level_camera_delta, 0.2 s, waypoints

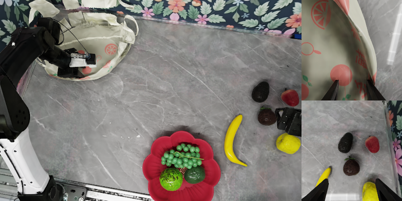R 421 575 129, 10 81 57, 98 0 -18, 80. L -282 703 333, 33 94 1, 1 1 -100, 43. Camera 732, -1 96 29, 100 1 0

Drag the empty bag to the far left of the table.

R500500500500500500501 L501505495498500499502
